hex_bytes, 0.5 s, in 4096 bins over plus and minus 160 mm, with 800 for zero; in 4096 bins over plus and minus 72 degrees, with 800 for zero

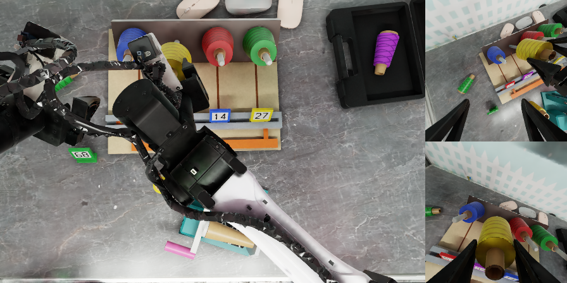R -55 537 176, -12 59 80, 93 -22 30, 57. L -209 487 124, 24 82 52, 91 0 -41, 83. Camera 719, 3 99 10, 100 -3 0

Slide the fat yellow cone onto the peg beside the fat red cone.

6C1831BB17FC7F47F9D35800800800800800800160
